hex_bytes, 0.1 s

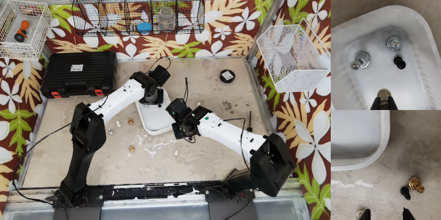R 69 797 353, -6 95 29, 96 -3 29, 36. L -65 794 506, 2 94 33, 100 -1 -4, 10. Camera 899, -1 87 50, 100 1 0

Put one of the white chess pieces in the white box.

7197697F5800800800934804801811808806801FFF
